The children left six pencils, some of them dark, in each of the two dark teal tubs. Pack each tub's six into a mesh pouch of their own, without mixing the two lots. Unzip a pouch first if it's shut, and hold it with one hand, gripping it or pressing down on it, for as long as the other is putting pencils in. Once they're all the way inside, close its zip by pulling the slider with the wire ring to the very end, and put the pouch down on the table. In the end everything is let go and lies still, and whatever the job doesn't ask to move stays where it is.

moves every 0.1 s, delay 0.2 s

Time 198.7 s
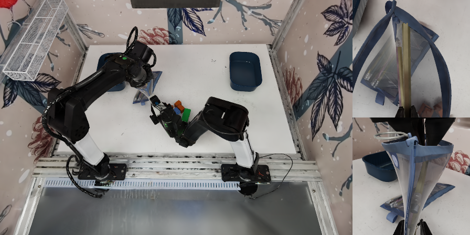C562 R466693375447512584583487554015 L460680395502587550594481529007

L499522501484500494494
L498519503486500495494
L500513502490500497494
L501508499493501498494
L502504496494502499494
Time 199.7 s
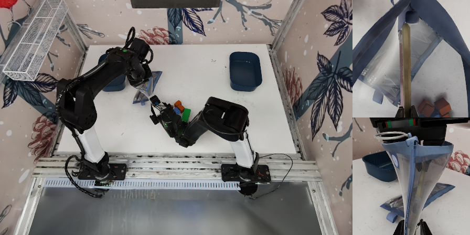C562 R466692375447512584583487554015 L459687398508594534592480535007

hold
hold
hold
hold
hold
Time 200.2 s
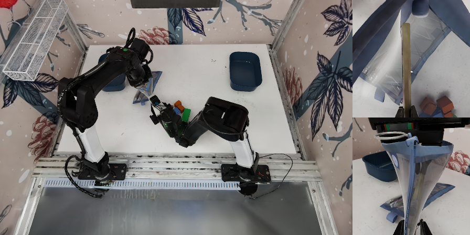C562 R466693375447512584583487554015 L459688397508595530592481535007

L500499501501500500514
L500499501501500500510
L500499501501500500508
hold
hold
hold
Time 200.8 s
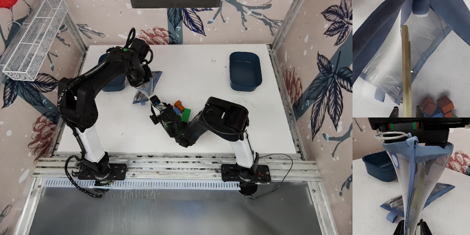C562 R466693375447512584583487554015 L459688397508595530592482535017

L493482495501501503500
L485465490502503506500
L483443498508506506500
L481428506514508506500
L464436520517507507500
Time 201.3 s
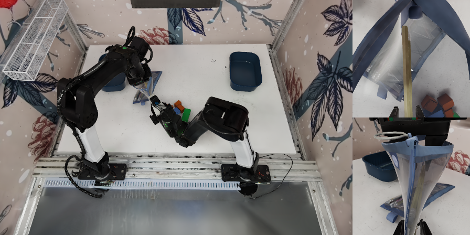C562 R466693375447512584583487554015 L458684397507595531593483532017

L447453530516506510500
L432476536512505513500
L429486542511506514500
L434500546509509515500
L438514549506511515500
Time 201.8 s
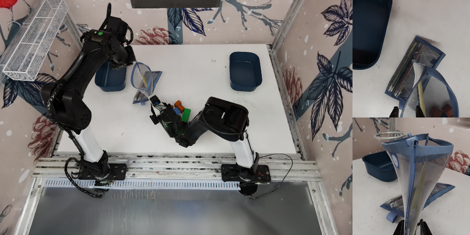C562 R466693375447512584583487554015 L440665407503588547596484525017

L443533546501512516500
L446542544499514515500
L451547541497514515500
L453548540496515514500
L457545541498512512500
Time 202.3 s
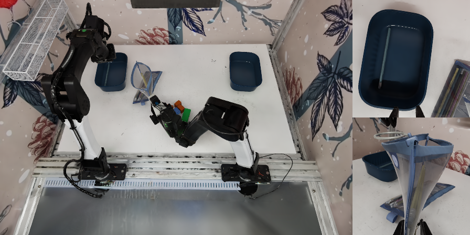C562 R466693375447512584583487554015 L414676423491588547599501516017

L459542541500510510500
L471537529500507507500
L482532518500505505500
L493517510501503504500
L498507508502502503500
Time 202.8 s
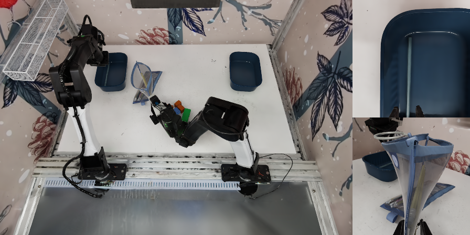C562 R466693375447512584583487554015 L398697435487590541599513504017

L499505505
L499506503
L500506502
L500506502
L500507501
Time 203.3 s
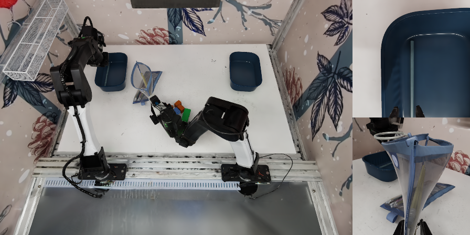C562 R466693375447512584583487554015 L397698436486589543599515502017

L500507500
L501505500
L501503500
hold
hold
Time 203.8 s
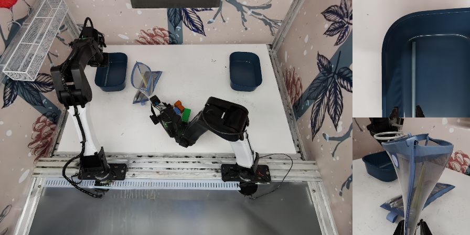C562 R466693375447512584583487554015 L397700437485589543599516502017

hold
L500518499497500499500
L500536499493500498500
L501548498491500498500
L502550496489500498500
L503531500494500498500
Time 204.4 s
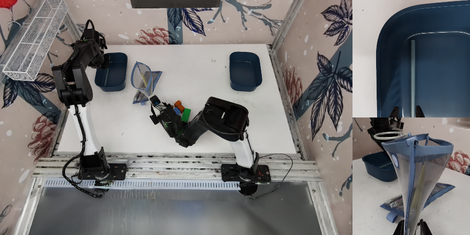C562 R466693375447512584583487554015 L397706437485591539599515502017

L503514506
L504500507501500499500
L507500505
L507500503
L506499502
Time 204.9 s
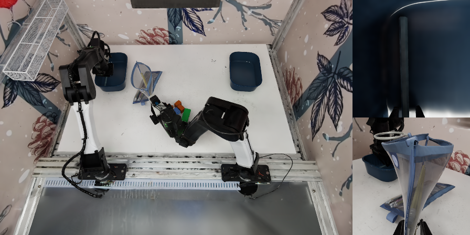C562 R466693375447512584583487554015 L397719435486594531599515500017

L504500501
L502500500
L503500500
L502500499
L502500499
L502500499
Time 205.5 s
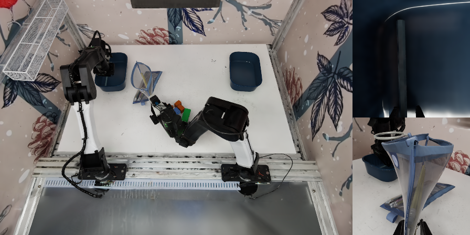C562 R466693375447512584583487554015 L398719436486594532599515500017

L502500499
L502500499
L502500499
L502500499
hold
L501500499499500500484
L501500499499500500484
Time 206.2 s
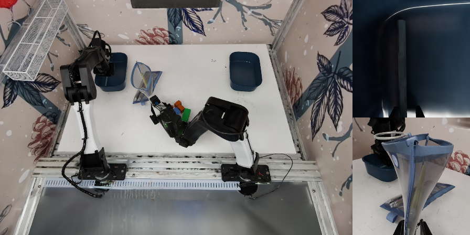C562 R466693375447512584583487554015 L398719436486594532599514501017

L502500499499501500494
L502500499499501500495
L502500499499501500495
L503481488494500499495
L504461476488499498495
L504433491497496497495
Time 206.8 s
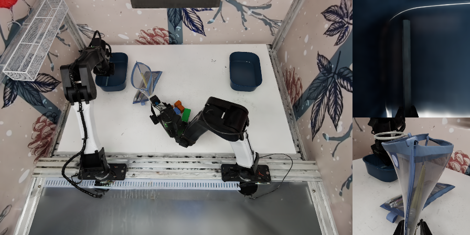C562 R466693375447512584583487554015 L398719436486594531599515501006

L501413508508492496495
L513414496512488494495
L526420477511485492495
L538426459509484490495
L542420459512482490494
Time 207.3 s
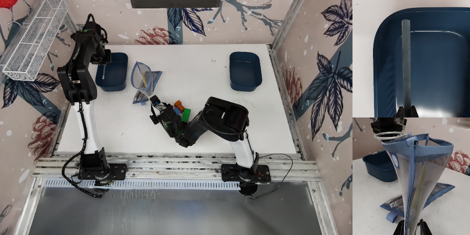C562 R466693375447512584583487554015 L402696436488594532599510507006

L544421463515481489495
L544428465515481488495
L553445467511484487495
L561458470508487487495
L565478473504491488495
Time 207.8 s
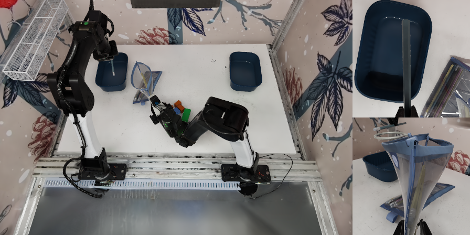C562 R466693375447512584583487554015 L422671420494591541597496524006

L565492475501493489495
L551498480500495492495
L539496486501497494495
L518492493502496496495
L502492498503496498495
